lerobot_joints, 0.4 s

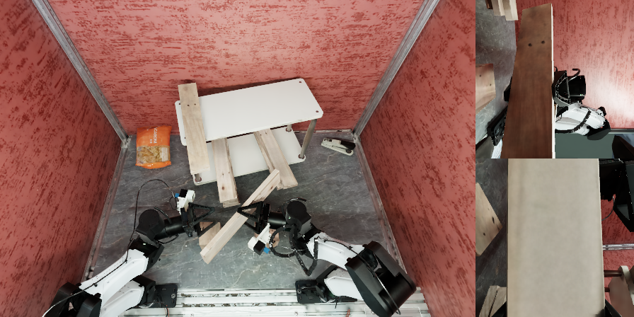R joints 33 75 18 51 -43 -87, 215 -29 193, 23 97 -9, 12 6 99, 63. L joints -23 61 14 46 52 -90, 202 70 227, 24 -97 0, 0 0 100, 93. Camera -99 -18 1005, 56 0 -83, -3 -100 -2
{"right_j1.pos": 33.0, "right_j2.pos": 74.6, "right_j3.pos": 18.1, "right_j4.pos": 50.9, "right_j5.pos": -43.2, "right_j6.pos": -87.4, "right_grip.pos": 68, "left_j1.pos": -23.4, "left_j2.pos": 60.8, "left_j3.pos": 14.4, "left_j4.pos": 45.8, "left_j5.pos": 52.0, "left_j6.pos": -89.8, "left_grip.pos": 99}

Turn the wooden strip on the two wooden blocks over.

{"right_j1.pos": 32.4, "right_j2.pos": 73.4, "right_j3.pos": 18.0, "right_j4.pos": 55.3, "right_j5.pos": -43.9, "right_j6.pos": -88.2, "right_grip.pos": 51, "left_j1.pos": -24.3, "left_j2.pos": 61.6, "left_j3.pos": 12.5, "left_j4.pos": 47.6, "left_j5.pos": 51.4, "left_j6.pos": -90.3, "left_grip.pos": 100}
